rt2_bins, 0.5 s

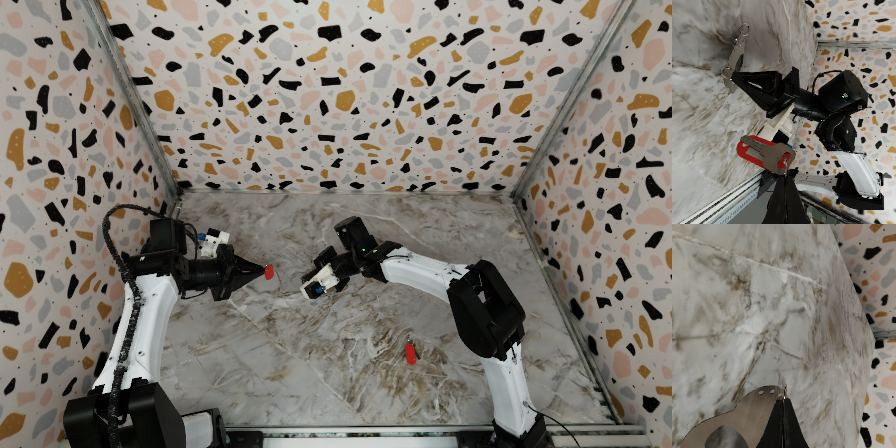R 369 120 84, 10 77 -62, 57 47 67, 2. L 292 218 235, 38 -80 -46, 24 -40 88, 2. Camera -115 75 875, 64 -2 -77, -1 -100 2

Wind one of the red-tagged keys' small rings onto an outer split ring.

0 128 128 128 127 129 128 255 128 128 128 128 128 128 255
